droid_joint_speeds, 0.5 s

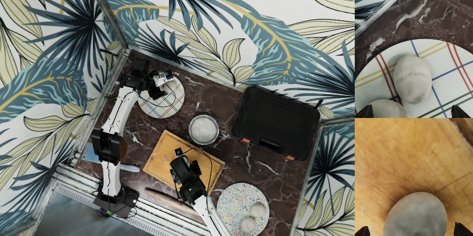R joints 57 119 92 -51 4 12, 246 65 53, 14 15 -98, 70 -71 -1, 81. L joints 10 140 124 -51 27 49, 564 325 74, 40 -40 -82, -71 -70 -1, 82. Camera 331 141 909, 14 6 -99, 42 -91 0

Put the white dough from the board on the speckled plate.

[0.01, 0.00, -0.01, 0.01, 0.00, 0.01, 0.10, 0.00, -0.01, 0.00, 0.00, 0.00, 0.00, 0.09]
